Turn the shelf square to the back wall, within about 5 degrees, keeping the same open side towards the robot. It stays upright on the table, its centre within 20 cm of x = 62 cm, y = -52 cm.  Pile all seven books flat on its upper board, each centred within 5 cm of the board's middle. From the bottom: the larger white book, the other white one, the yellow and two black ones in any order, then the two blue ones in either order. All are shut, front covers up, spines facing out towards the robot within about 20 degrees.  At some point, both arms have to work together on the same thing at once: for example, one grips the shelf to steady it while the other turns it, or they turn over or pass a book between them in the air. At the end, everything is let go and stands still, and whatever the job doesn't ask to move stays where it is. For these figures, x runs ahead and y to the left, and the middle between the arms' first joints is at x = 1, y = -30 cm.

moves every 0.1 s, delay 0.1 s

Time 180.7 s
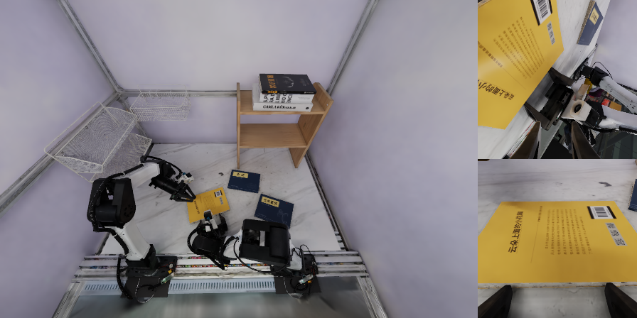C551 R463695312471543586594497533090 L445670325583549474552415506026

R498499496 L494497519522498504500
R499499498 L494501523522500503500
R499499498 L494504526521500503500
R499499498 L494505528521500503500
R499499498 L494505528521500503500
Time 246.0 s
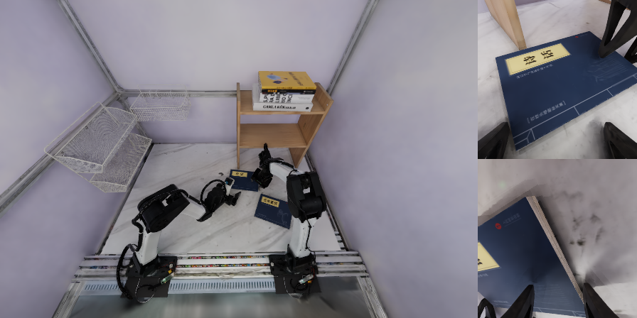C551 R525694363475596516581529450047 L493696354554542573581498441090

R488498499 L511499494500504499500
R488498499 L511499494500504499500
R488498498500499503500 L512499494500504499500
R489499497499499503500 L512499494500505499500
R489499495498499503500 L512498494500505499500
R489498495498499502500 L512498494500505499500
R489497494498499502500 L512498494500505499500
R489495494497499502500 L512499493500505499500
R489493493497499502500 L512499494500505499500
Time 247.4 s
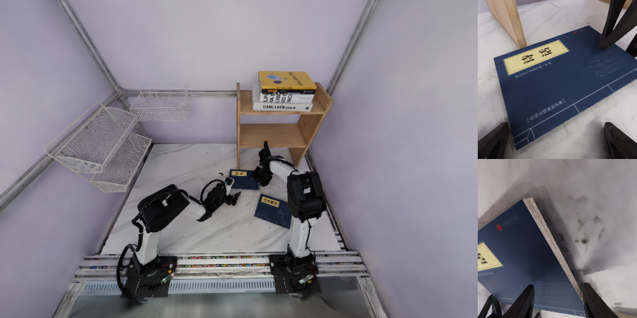C551 R525691365476596516581529449047 L492696354554542573581498441091

R487483491498498502500 L512499494500505499500
R487483493499498503500 L512499494500505499500
R486485494500498503500 L512499493500505499500
R487487493500498503500 L512499493500505499500
R487489493500498503500 L512499493500505499500
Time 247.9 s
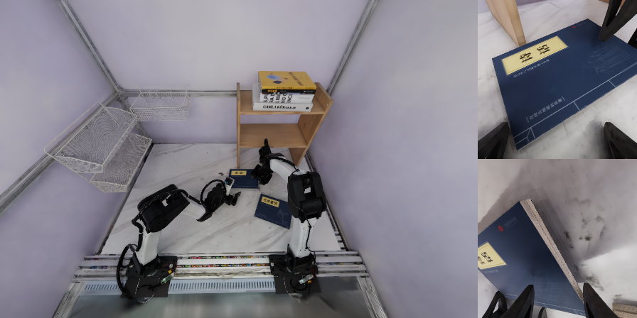C551 R525688366475596516581529449047 L492696354554542573581498441091

R487490492500498503500 L512499493500505499500
R487490492500498503500 L512499494500505499500
R487490492500498503500 L512499493500505499500
R487490492500498503500 L512499494500505499500
R487490492500498503500 L512499493500505499500
R487490492500498503500 L512499493500505499500
R487490492500498503500 L512499494500505499500
R487490492500498503500 L512499494500505499500
R487490492500498503500 L512499493500505499500
R487490492500498503500 L512499493500505499500
R487490492500498503500 L512499493500505499500
R487489490499498502500 L512499493500505499500
R487488488498498502500 L512499493500505499500
R487485486498498502500 L512499493500505499500
R487483485498498502500 L512499494500505499500
R486482484498498502500 L512499494500505499500
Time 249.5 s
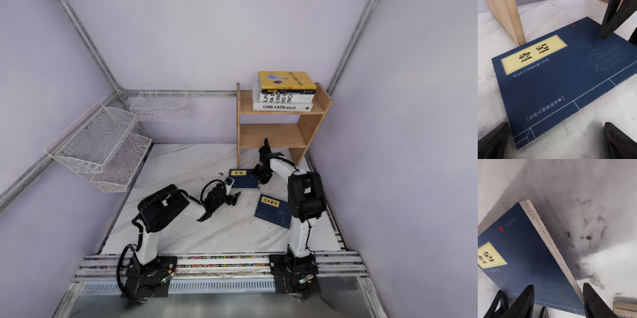C551 R525687366475596516581529449047 L492696354554542573581498441091

R485480483497498502500 L512499494500505499500
R485480482497499502500 L512499493500505499500
R485481481497499502500 L512499493500505499500
R485482480497498501500 L512499493500505499500
R485483481496498501500 L512499493500505499500
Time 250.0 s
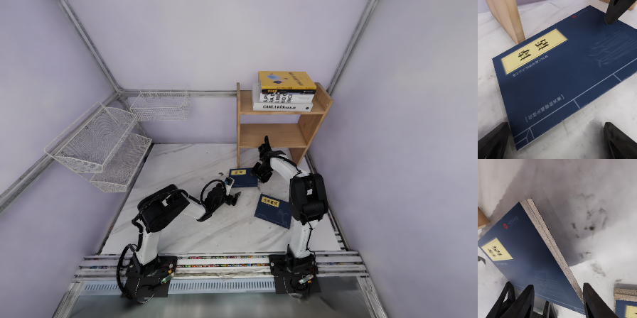C551 R524682365475595517580530448047 L492696354554542573581498441091

R484484481496498501500 L512499493500505499500
R485486481496498501500 L512499493500505499500
R485487480496498501500 L512499493500505499500
R485487480496498501500 L512499493500505499500
R484488482496498501500 L512499493500505499500
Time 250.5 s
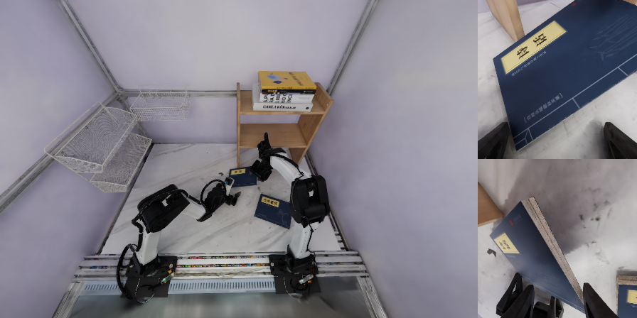C551 R522676365474595518580532449047 L492696354554542573581498442091

R485489483496497500500 L512499493500505499500
R486494485497497500500 L512499493500505499500
R488499487497497500500 L512499493500505499500
R490504486496498500500 L512499493500505499500
R491506487496498500500 L512499493500505499500
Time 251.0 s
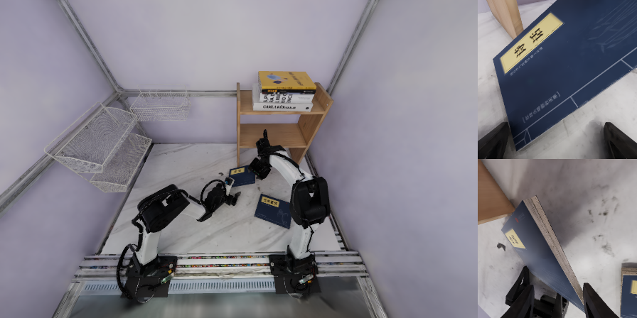C551 R520672365473594520580533450047 L492696354554542573581498442091

R491506486496498500500 L513499493500505499500
R491506486496498500500 L513499493500505499500
R491506486496498500500 L512499493500505499500
R491506486496498500500 L512499493500505499500
R491506486496498500500 L512499493500505499500
R491506486496498500500 L512499493500505499500
R491506486496498500500 L513499493500505499500
R491506486496498500500 L513499493500505499500
R491506486496498500500 L513499493500505499500
R491506486496498500500 L512499493500505499500
R491506486496498500500 L512499493500505499500
R491506486496498500500 L513499493500505499500
R491506486496498500500 L512499493500505499500
R491506486496498500500 L508500496500500499500
R491506486496498500500 L504501500500495500500
R491506486496498500500 L503502501500491500500
R492506486496498500500 L502502503500488501500
R492506487496498500500 L502503503500488501500
R493506486495498500500 L503503504500488501500
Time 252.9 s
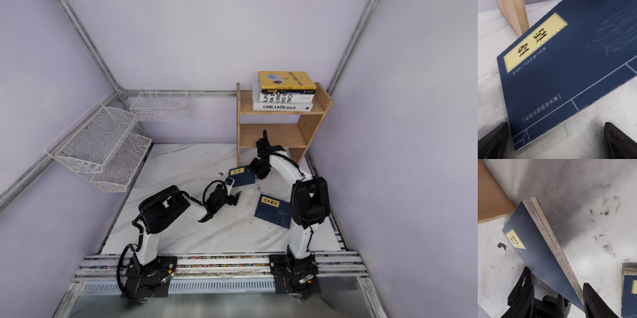C551 R519672365473594520580533450047 L493696354548542577586498448091

R493506486495498500500 L503503504501488501500
R493506486495498500500 L503504505501488501500
R493506486495498500500 L503504505502487500500
R494507486495498499500 L502504505502487500500
R494507486495498499500 L502504505502488500500
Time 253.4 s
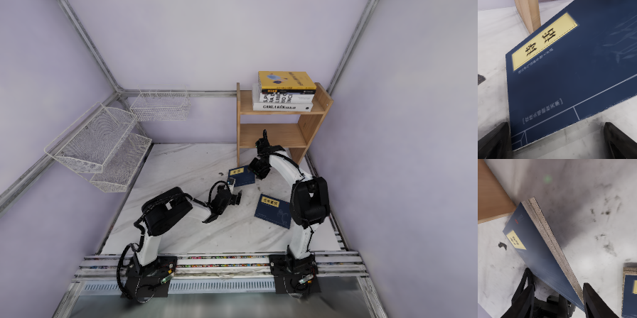C551 R519671365473594520580534450047 L493696354536543583592499461091

R494507486495498499500 L502504504501488500500
R494507486495498499500 L502504505501488501500
R495507486495498499500 L502504505501487501500
R495507486495498499500 L502504505501487501500
R495507486495498499500 L502504504502487500500
